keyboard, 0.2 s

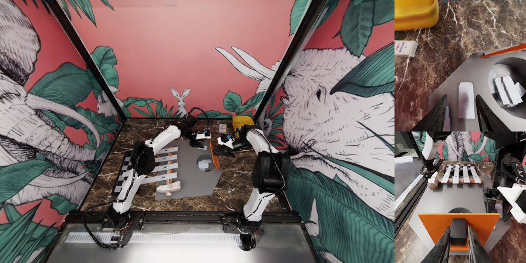R 116 610 356, -89 45 -7, -8 0 100, 24. L 43 701 472, 66 75 -2, -8 5 -100, 46. Camera 796, 1 77 64, 100 -1 0

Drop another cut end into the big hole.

R> x14 L> f2 s1
